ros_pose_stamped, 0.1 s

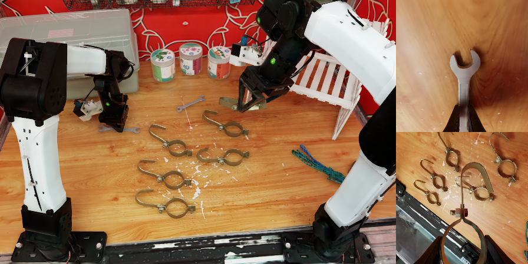R 241 -125 231, -4 38 -93, 55 -76 -34, 50. L 362 230 13, -1 -2 -100, 100 -4 0, 10. Camera -254 -4 708, 65 -1 -76, 0 -100 1
right_pose: {position: {x: 0.2410, y: -0.1252, z: 0.2307}, orientation: {x: -0.938, y: -0.287, z: -0.036, w: 0.190}}
right_gripper: {position: 0.0504}
left_pose: {position: {x: 0.3619, y: 0.2301, z: 0.0134}, orientation: {x: 0.720, y: 0.694, z: -0.008, w: 0.004}}
left_gripper: {position: 0.0103}

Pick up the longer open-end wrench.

right_pose: {position: {x: 0.2410, y: -0.1252, z: 0.2307}, orientation: {x: -0.938, y: -0.286, z: -0.035, w: 0.190}}
right_gripper: {position: 0.0086}
left_pose: {position: {x: 0.3599, y: 0.2322, z: 0.0163}, orientation: {x: 0.721, y: 0.693, z: -0.005, w: -0.002}}
left_gripper: {position: 0.0000}
